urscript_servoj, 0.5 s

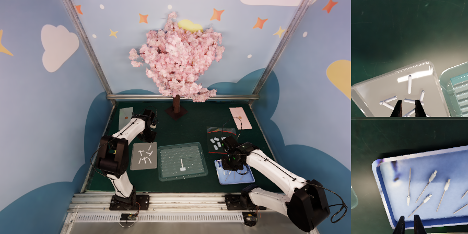R joints 26 66 43 -63 1 30, 163 -233 73, 7 0 -100, -8 -100 -1, 14. L joints -13 101 75 -58 -1 4, 333 233 75, 9 0 -100, -29 -96 -3, 17. Camera -128 66 883, 63 0 -77, 0 -100 0
servoj([0.4490, 1.1464, 0.7451, -1.0971, 0.0240, 0.5230]) # right
rq_move(219) # right
servoj([-0.2272, 1.7704, 1.3049, -1.0084, -0.0233, 0.0624]) # left
rq_move(210) # left

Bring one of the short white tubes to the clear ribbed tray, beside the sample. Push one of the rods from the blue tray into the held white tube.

servoj([0.4562, 1.1887, 0.6955, -1.0840, -0.0065, 0.5606]) # right
servoj([-0.2280, 1.8249, 1.2924, -1.0401, 0.0014, 0.0934]) # left
